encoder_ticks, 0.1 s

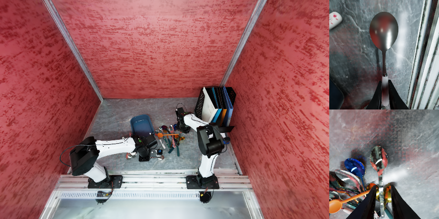R joints 18 107 72 -48 5 40, 352 -207 52, 16 -7 -99, -38 -92 0, 29. L joints -57 93 54 -44 5 31, 146 51 43, 0 -15 -99, -100 -3 0, 12. Camera -131 -58 901, 64 -1 -77, 0 -100 1
2251,3262,2868,1506,2105,2506,29,1402,3103,2660,1550,2100,2396,12

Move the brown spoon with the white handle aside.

2251,3262,2868,1506,2105,2506,28,1402,3099,2658,1554,2098,2395,0
